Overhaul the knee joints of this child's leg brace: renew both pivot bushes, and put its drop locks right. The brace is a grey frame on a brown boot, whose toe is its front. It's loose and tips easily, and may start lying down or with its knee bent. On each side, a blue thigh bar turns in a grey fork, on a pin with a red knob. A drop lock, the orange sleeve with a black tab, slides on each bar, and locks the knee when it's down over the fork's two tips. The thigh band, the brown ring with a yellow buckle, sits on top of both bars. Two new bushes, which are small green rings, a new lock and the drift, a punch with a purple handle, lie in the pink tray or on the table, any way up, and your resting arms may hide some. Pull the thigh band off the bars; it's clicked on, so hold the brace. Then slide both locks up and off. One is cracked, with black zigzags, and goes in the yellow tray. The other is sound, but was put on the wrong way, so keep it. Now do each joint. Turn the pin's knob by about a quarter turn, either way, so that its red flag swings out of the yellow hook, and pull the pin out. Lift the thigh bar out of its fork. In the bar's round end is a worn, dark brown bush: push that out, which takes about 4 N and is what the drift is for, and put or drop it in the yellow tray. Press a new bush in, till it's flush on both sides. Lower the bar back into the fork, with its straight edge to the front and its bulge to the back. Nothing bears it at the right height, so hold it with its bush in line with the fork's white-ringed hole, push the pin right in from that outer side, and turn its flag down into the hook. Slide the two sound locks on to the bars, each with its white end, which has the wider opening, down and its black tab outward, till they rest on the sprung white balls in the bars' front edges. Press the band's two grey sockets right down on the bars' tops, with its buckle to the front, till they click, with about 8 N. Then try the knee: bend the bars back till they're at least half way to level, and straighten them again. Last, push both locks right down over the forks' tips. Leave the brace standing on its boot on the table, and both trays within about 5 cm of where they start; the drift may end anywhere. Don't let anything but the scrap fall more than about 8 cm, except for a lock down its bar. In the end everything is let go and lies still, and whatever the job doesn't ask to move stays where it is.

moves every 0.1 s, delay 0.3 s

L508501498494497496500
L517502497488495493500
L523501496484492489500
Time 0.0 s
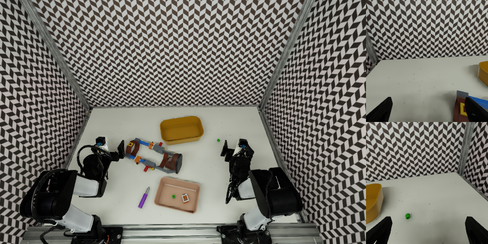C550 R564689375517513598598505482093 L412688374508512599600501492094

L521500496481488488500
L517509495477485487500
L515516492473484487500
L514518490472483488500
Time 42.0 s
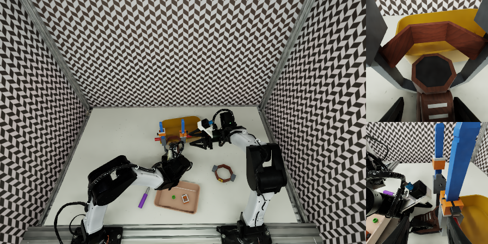C550 R503675370402519499499502600046 L484712370496546589600504502063

L485467465504502495500
L478471470504505496500
L468474478505511495500
L469470485506516493500
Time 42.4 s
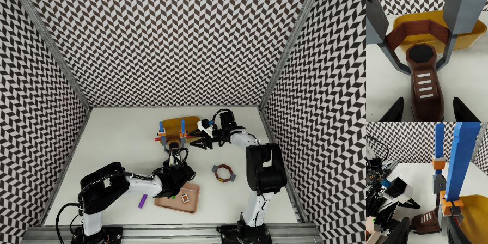C550 R503675370402519499499503600046 L488707357503547588600502496063

L473466491507522491500
L480461496508526489500
L488460499508529489500
L492460499509532490500
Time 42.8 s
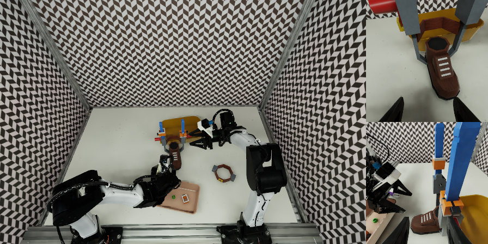C550 R503675370402519499499503600046 L475703349511547588599504486063

L497461500509533491500
L499463500509535492500
L503464500508536493500
L505466499508537493500
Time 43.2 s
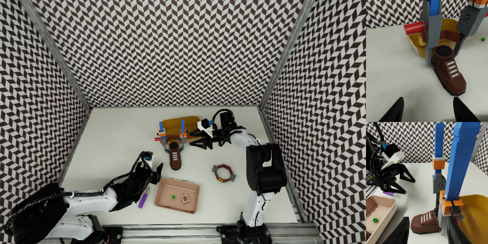C550 R503675370402519499500502600046 L464695350532543585594498466063

L509469498508538494482
L512466499508538494482
L516460503510539493490
L517460504510539493500
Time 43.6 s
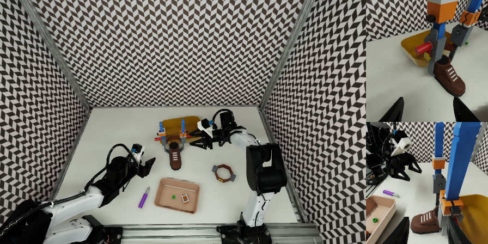C550 R503675370402520499500502600046 L458689354550538578585496448063

L518465503509539493500
L517467502509539493500
L519469501509538493500
L518471500509536493500
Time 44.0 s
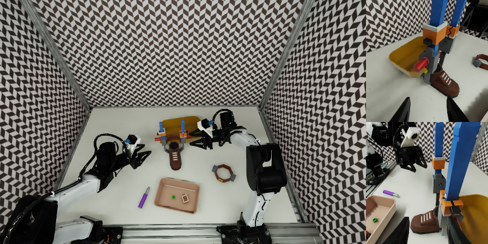C550 R503675370402520499500502600046 L456682359571533562567495426046

L516477494507528494500
L514481491506525494500
L513484491505522495500
L512484495505520495500
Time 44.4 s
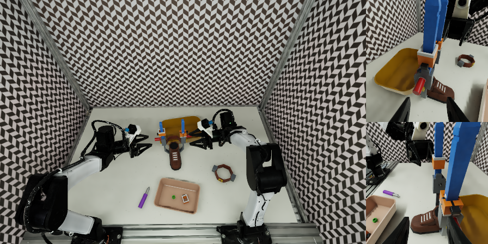C550 R503675370402520499500502600045 L459675366589527536539497408046

L509486495504516496500
L508488493503514496500
L509489493502514496500
L510489494502514496500
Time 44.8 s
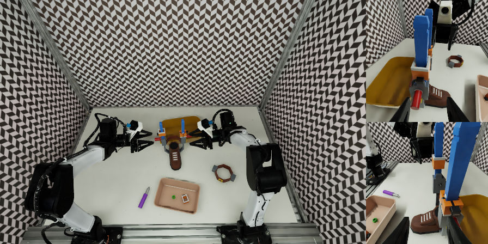C550 R503675370402520499500502600045 L462673367595524522523499403046

L511489494502514496500
L509490492501513496500
L507491490501510496500
L506492489500508496500
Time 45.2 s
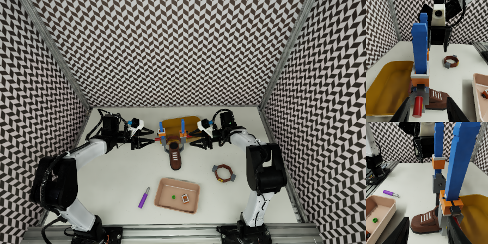C550 R503675370402520499500502600045 L463672368597522514514501401046

L505492489500506496500
L505491490500506496500
L505491491500505496500
L505492492500505497500
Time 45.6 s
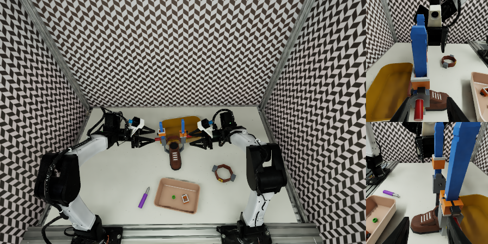C550 R503675370402520499500502600045 L464671369597522508508502400046

L503494495501503498500
L501495497
L500497499
L500498500
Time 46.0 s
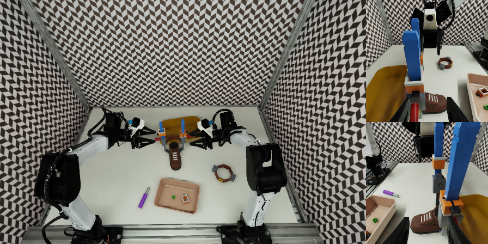C550 R503675370402520499500502600045 L465671367598520504504501400046

L500498501
L500498501
L500498501
hold
L500498501
L500498501
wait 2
R507505499 L499498507500496500500
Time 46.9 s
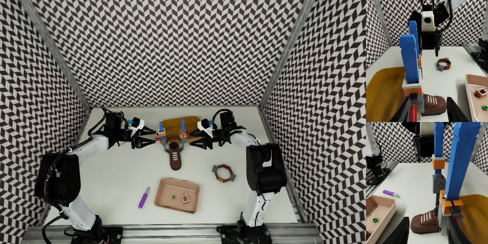C550 R503675370402520499500502600045 L465670366598519503503502400046

R514511498500499500500 L498497513500493500500
R517512500 L497497517500490500500
R519512505498497500500 L495500518499489500500
R510506510497496501500 L495503513498491500500
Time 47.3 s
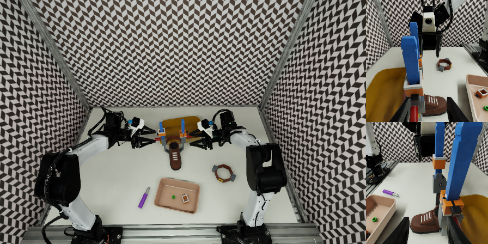C550 R503676369402520499499501600045 L465669367598518504503503400046

R503500513496494502500 L496503509498493501500
R496495510495494502500 L497504505498495501500
R493493510494495502500 L497505503498496501500
R492495505493497502500 L497505502498497501500
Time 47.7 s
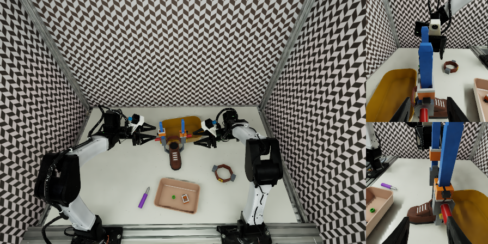C550 R508678373402522498497498600045 L465667371598517510509504401046

R492497503492497502500 L497506502498497501500
R492499503493498502500 L497505501499497501500
R491502504493498502500 L497504501
R490504502493498502500 L498501501
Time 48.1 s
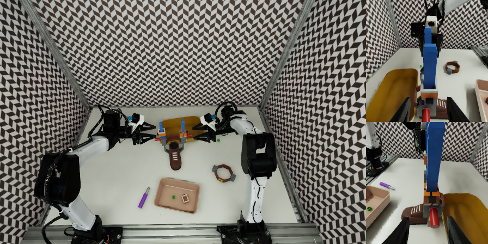C550 R507675378403522495494496600045 L465667372598517511511503401046

R489504503493497502500 L498499502
R489503504493497502500
R492503502493498502500
R495504500494499502500
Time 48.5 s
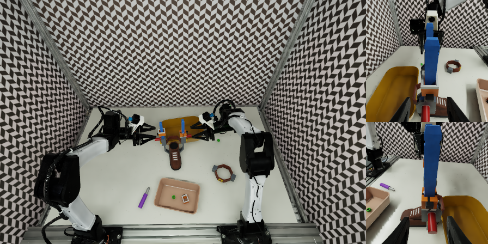C550 R505674379403522493492496600045 L465669372597518514513502401046

R497504499494500502500
R497504500494500502500
R497504499494500502500
R497503499494500502500
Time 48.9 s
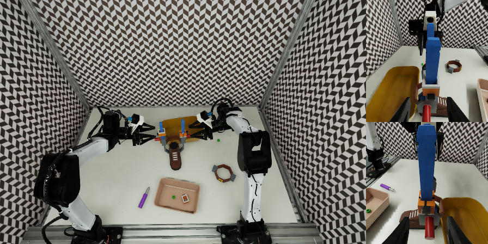C550 R503674380403522491490497599045 L465669372597518514514502401046

R497503499495499502500
R497503499496499502500
R498502500497500502500
R499498501
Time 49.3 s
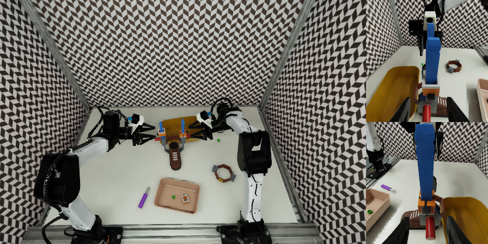C550 R503674380403522491490499600045 L465669372597518514514502401046

R500496500
R501497500
R500498500
R501498500
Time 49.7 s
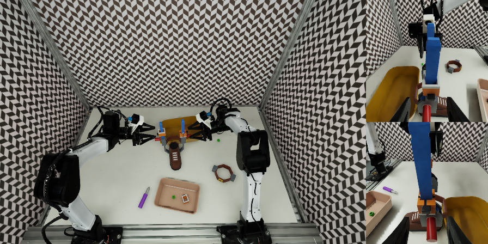C550 R502676379403520489490503599045 L465669372597518514514502401046

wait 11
R494498498502500500500 L507499500
R487498498 L514499500500501500500
R482497498503500500500 L520499500
R478496500503499500500 L523500501
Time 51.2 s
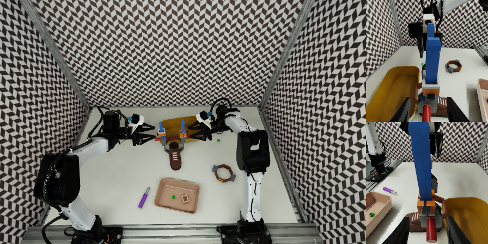C550 R502676379403520489490503599045 L465669372597518514514502401046

R479497502503500500500 L523501504501500501500
R481499504 L521502507
R488499505 L514503508
R492498507503501499500 L509506508
